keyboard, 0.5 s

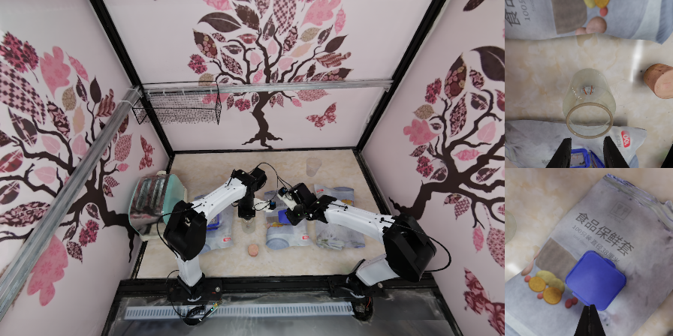R 137 817 415, -31 88 36, 76 0 65, 0. L -44 790 397, 0 100 0, 2 0 -100, 29. Camera 914, -2 77 64, 100 3 0

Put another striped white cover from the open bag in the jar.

L> a122 r3 w33 i4 q5 l8 x1
